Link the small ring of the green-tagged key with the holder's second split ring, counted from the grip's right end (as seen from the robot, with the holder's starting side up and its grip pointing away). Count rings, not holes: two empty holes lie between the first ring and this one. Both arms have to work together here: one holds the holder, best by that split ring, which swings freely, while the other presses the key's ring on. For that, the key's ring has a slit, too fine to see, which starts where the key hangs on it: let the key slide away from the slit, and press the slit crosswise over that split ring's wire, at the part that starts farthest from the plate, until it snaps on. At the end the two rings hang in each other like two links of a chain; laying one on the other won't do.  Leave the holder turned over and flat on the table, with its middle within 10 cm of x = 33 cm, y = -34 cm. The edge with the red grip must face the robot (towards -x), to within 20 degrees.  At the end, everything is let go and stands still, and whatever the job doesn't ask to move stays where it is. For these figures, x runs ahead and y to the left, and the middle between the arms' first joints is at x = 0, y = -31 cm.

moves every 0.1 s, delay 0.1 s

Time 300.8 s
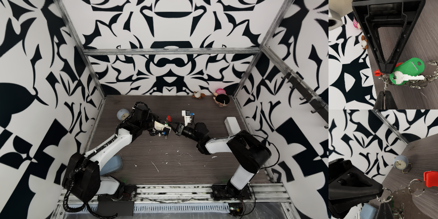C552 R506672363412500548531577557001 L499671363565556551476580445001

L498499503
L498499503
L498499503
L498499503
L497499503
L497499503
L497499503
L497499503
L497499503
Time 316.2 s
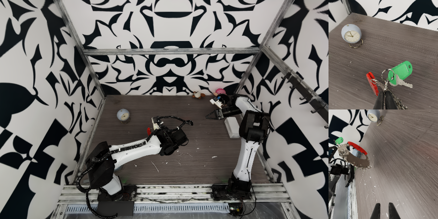C552 R568686383408540498532577556012 L488672352466549580592502538001

hold
hold
hold
hold
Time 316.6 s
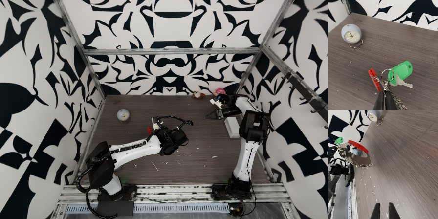C552 R568686383408540498532577556012 L488672352466549580592502538001

hold
hold
hold
hold
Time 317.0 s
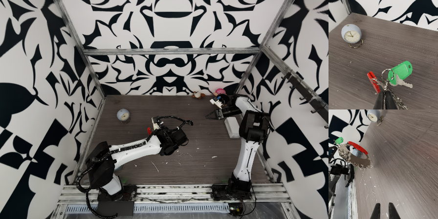C552 R568686383408540498532577556012 L488672352466549580592502538001

hold
L501502503498496499499
L502504506497493498499
L503505509496490497500
L503507511495488497500
L501509511494487498500
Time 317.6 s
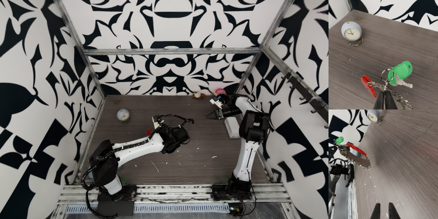C552 R568686383408540498532577556012 L489672353463552577590500543001

L500509510494487498500
L500510508494487499500
L500511506494488500500
L501511502495491501500
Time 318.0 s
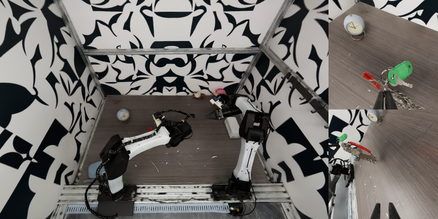C552 R568686383408540498532577556012 L491674357457556571585498553001

L502512499495494501500
L506511496496496502500
L512510496497497502500
L518511494497498503500
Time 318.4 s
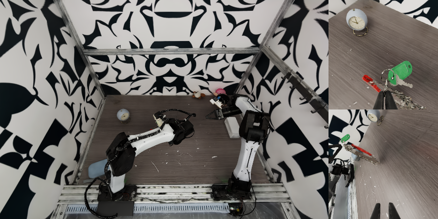C552 R568686383408540498532577556012 L492675358454558567581498558001

L521512492497499503500
L523514490497500504500
L523516489497500504500
L522518490496500505500
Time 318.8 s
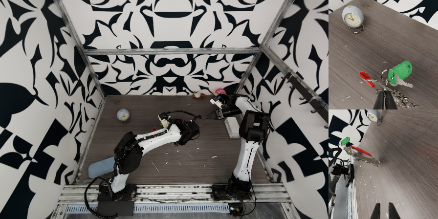C552 R568686383408540498532577556012 L499676357455558568581495559001

L521521490496500506500
L513521492496500506500
L511523492495500506500
L511526493495500506500
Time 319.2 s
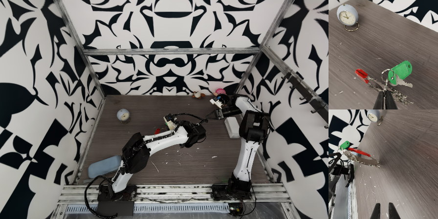C552 R568686383408540498532577556012 L506676356455556570582494557001

L514528494495501506500
L511527494494501505500
L509529493492500505500
L508531494492500504500
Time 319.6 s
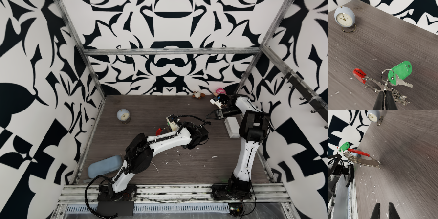C552 R568686383408540498532577556012 L509676356455553572583494556001

L509532494492500505500
L509534493491501505500
L511535493491501504500
L510536493490500504500
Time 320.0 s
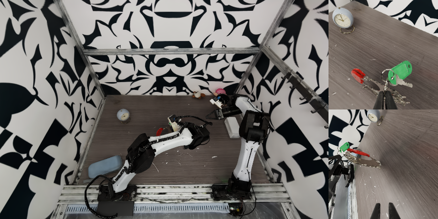C552 R568686383408540498532577556012 L511676357455551574583493555001

L508536492490500504500
L505536492489499504500
L503536491489499504500
L502536491489499504500
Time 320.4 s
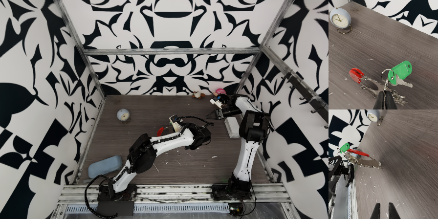C552 R568686383408540498532577556012 L513676357456550575584492554001

L502536491489499504499
L502536491489499504500
L502536491488499505500
L501535491488499505500
L501529491488499504500
L501522492488498504500
